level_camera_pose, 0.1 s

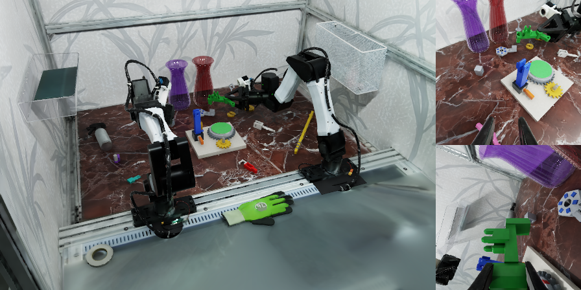R 40 737 1316, -100 6 6, 8 93 35, 32. L -171 642 1054, 29 47 83, 95 0 -33, 26. Camera 861, 0 60 80, 100 0 0
R510684579400506506508593535032 L457660514529547583595500467026

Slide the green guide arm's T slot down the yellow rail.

R508683572401505489502597524000 L457660513529547583594500467026
